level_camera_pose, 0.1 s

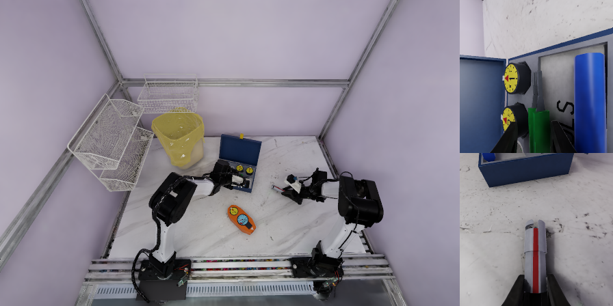R 298 885 472, -72 60 36, 46 2 89, 20. L 58 847 543, 61 58 53, -15 75 -65, 28. Camera 901, 1 77 64, 100 -2 0
R575721368428560536546502589020 L514712386561558553485575435028

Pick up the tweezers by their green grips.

R575721368428560536546502589000 L515711385562558553485575435029
